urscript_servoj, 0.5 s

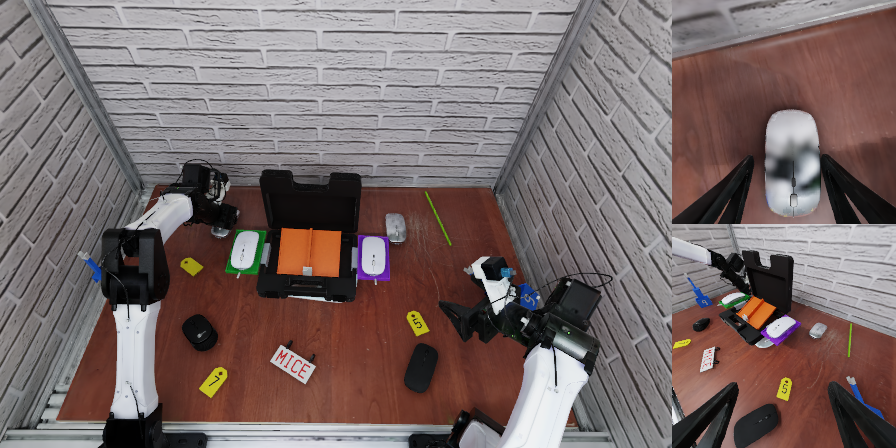R joints -37 51 48 -56 -63 -56, 236 -293 242, 72 57 -40, 61 -79 -1, 92. L joints -1 140 116 -35 6 12, 595 279 30, 49 -12 -86, -24 -97 -1, 73. Camera -119 -43 881, 63 -1 -77, 0 -100 2
servoj([-0.6412, 0.8867, 0.8317, -0.9858, -1.0958, -0.9840]) # right
rq_move(2) # right
servoj([-0.0146, 2.4515, 2.0304, -0.6156, 0.1085, 0.2037]) # left
rq_move(54) # left

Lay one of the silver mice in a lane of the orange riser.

servoj([-0.6412, 0.8867, 0.8315, -0.9858, -1.0932, -0.9840]) # right
rq_move(0) # right
servoj([-0.0200, 2.4641, 2.0334, -0.6151, 0.1085, 0.1931]) # left
